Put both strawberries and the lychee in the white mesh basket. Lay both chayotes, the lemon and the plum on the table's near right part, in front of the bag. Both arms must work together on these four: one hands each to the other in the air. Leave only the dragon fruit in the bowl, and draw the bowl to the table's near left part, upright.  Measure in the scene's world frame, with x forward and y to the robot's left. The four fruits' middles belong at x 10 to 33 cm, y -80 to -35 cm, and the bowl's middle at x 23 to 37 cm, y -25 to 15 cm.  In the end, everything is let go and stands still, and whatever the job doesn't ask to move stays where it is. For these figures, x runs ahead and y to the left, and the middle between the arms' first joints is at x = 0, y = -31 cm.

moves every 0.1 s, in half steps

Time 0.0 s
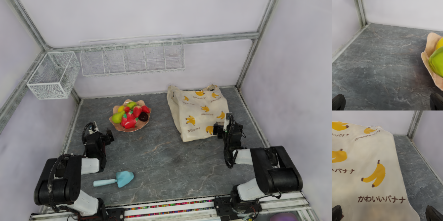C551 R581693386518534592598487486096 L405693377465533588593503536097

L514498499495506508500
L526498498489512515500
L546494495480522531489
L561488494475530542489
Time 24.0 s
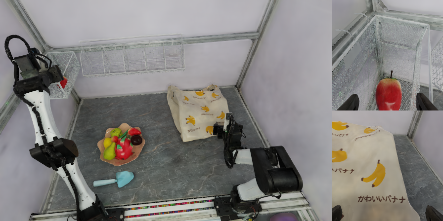C551 R581693386518534592598487486096 L365619414468541585594501535065

L541442465514498503500
L563434452510496497500
L599440437503490490500
L632454421495488484500
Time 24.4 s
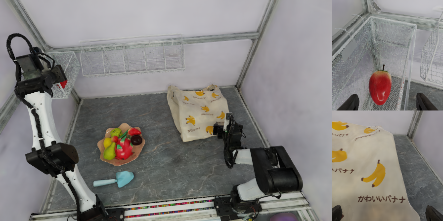C551 R581693386518534592598487486096 L375615408468542585594499535065

L642492412484482475500
L632524411476478468500
L610572421466472464500
L593610430459468459500
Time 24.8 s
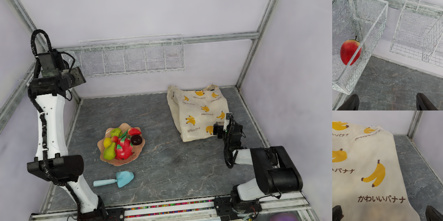C551 R581693386518534592598487486096 L400618398473555579592490538065

L586634438453466457500
L584636440453464457500
L582628439457464457500
L582632441455464457500
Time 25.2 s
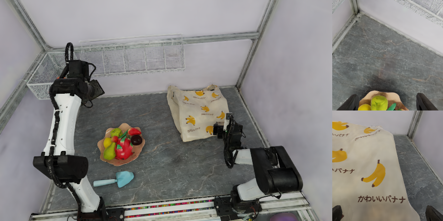C551 R581693386518534592598487486096 L415638391480577560584482551065

L584636444453464457500
L590636448453466455500
L596644450451468455500
L600652451449470454500
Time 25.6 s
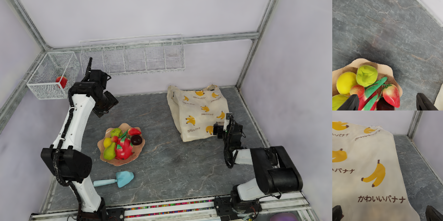C551 R581693386518534592598487486096 L429658385491591540572478565065

L602648451451470455500
L601640453453472455500
L587614462461474461500
L574592471468478468500
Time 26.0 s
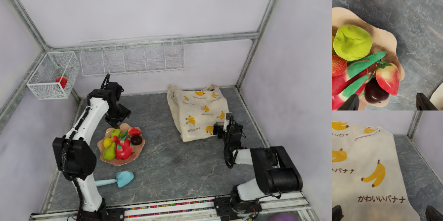C551 R581693386518534592598487486096 L444678379508598520560480577065

L547556481479484481500
L527532484487488489500
L511518487490492495500
L505516482488494499500
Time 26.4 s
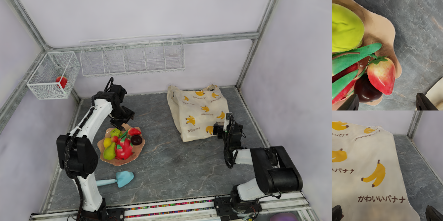C551 R581693386518534592598487486096 L448681379513598518556478580065

L501516480488496501500
L501516480488496501500
L501516480488496501500
L501514482490498501500
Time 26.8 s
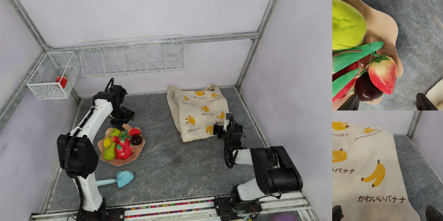C551 R581693386518534592598487486096 L448682378513598516554480582065

L499510486492500501500
L499506492
hold
hold
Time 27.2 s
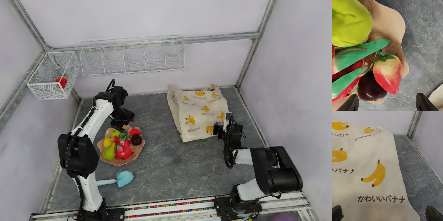C551 R581693386518534592598487486096 L448683377513598513554482582065

hold
hold
L506504504499498510500
L512510505497496520500
L517514509494492530500
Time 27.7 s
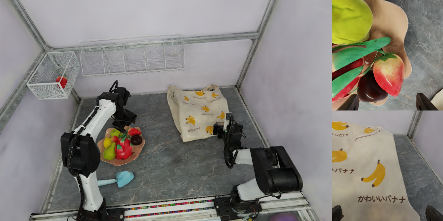C551 R581693386518534592598487486096 L450686376509599510555487582065

L515510515495488538500
L501518518498488534500
L489530513500488528500
L477542508501490520500
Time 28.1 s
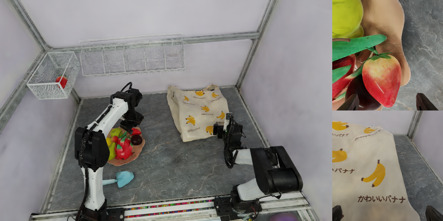C551 R581693386518534592598487486096 L454691378496600506555497584065

L475548510503492512500
L479552513503494508500
L483552519506496506500
L484532523508496505495
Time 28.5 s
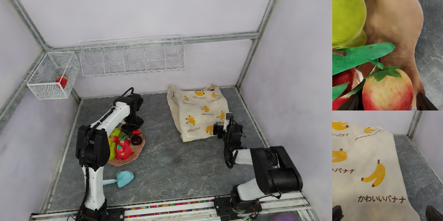C551 R581693386518534592598487486096 L453699377492600504554501584065

L487516521508496503495
L489506517508496503493
L491502513506496502500
L489502511506496502500
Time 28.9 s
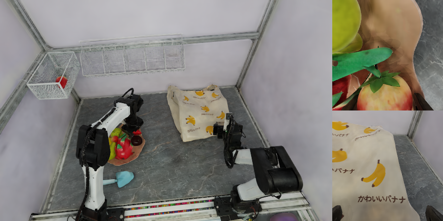C551 R581693386518534592598487486096 L452700378492600506553499585058

L489500511504498502500
L489500509
L489498507
L494498506502498502495
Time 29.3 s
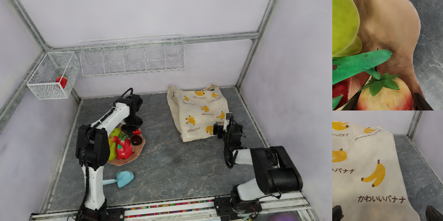C551 R581693386518534592598487486096 L451700379492599506553499585057

L496498504502500502495
L498498502502500502490
L500500500500500500490
L500500500500500500490
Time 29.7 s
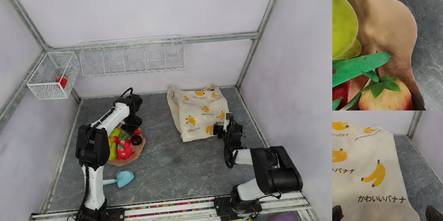C551 R581693386518534592598487486096 L451700379491599507552499585045

L502500498500500500490
L502500500500500500490
L502500498500500500490
L500500498500500500495
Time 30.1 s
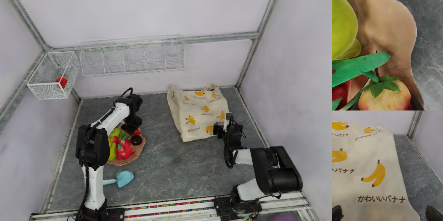C551 R581693386518534592598487486096 L451700379491599508552498585043

L502500500500500500495
L502500498500500500495
L500500498500500500505
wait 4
L512482505508500497500
L523468510518500495500
L541442519516500495500
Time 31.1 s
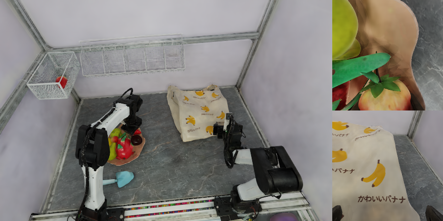C551 R581693386518534592598487486096 L451701379490599509551498586043

L556416526514500495500
L572384537514502495500
L574378537510502499500
L527388516507506509500
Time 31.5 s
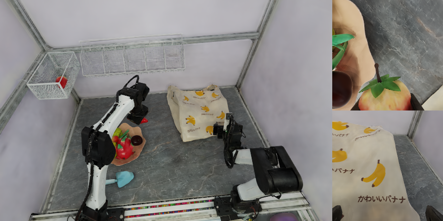C551 R581693386518534592598487486096 L463682389495597522553484583043

L482394499511510519500
L425392483514516531500
L393380489519524539500
L370360495525530542500
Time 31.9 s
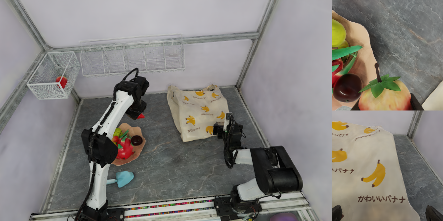C551 R581693386518534592598487486096 L456671388484595526560488579043

L360340500531534542500
L362334501537538543500
L367340503541540543500
L373346505545542543500
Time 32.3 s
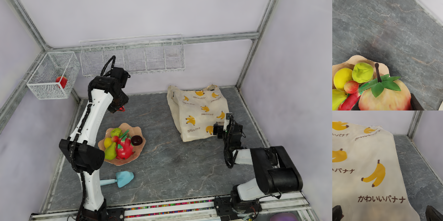C551 R581693386518534592598487486096 L435651388473586543573489568043

L377352514549542541500
L380350524553544542500
L384346528555544542500
L390340533557546542500
